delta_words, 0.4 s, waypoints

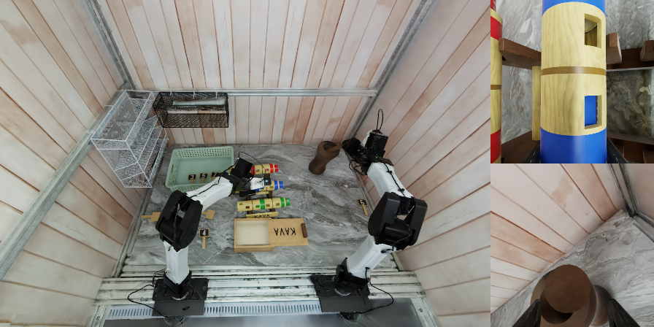R 481 668 651, 2 49 87, 74 58 -34, 55. L 37 803 516, 43 80 41, 9 41 -91, 46. Camera 904, 0 77 63, 100 0 0

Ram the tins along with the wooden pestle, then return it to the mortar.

R left 3 down 7 away 20 tipaway 0 open 1 L tipaway 0 close 12
